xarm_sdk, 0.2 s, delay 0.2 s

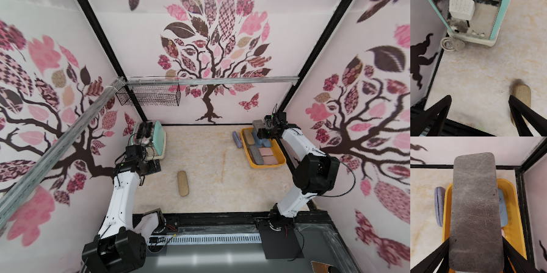R 472 -350 173, 56 -1 -83, -2 -100 0, 69. L 247 373 161, 41 13 -90, 30 -95 0, 94. Camera -57 60 801, 64 -1 -77, -2 -100 -1
right.set_servo_cartesian([472.4, -349.7, 172.9, -179.9, -34.2, -1.1])
right.set_gripper_position(621)
left.set_servo_cartesian([246.8, 373.1, 160.6, -179.8, -25.3, 17.4])
left.set_gripper_position(846)

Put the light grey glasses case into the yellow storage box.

right.set_servo_cartesian([494.9, -432.7, 157.2, -179.8, -34.9, 2.5])
right.set_gripper_position(251)
left.set_servo_cartesian([246.6, 373.1, 160.5, -179.8, -25.2, 17.4])
